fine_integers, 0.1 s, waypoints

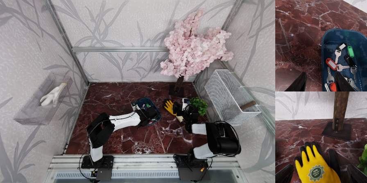R 380 -294 106, 93 12 -34, 10 -99 -8, 88. L 313 43 108, 70 20 -69, 43 -88 19, 46. Camera -123 45 894, 64 0 -77, 0 -100 0
38041,-29412,10622,-24747,-587,-17310,8798,31291,4348,10766,-27765,-7636,-12394,4613

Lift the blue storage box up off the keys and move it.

38041,-29412,10623,-24746,-587,-17310,8800,30889,3950,10566,-27428,-7499,-12280,4592
